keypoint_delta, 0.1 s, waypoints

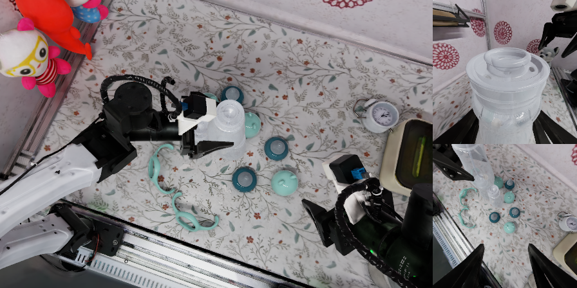R 195 487 24, -32 79 52, 86 2 51, 71. L 23 527 161, 98 20 6, 6 -1 -100, 72. Camera 762, 1 97 23, 100 -1 0

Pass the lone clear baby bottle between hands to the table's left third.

R541529461546493569579489494 L488494563500499594484497509
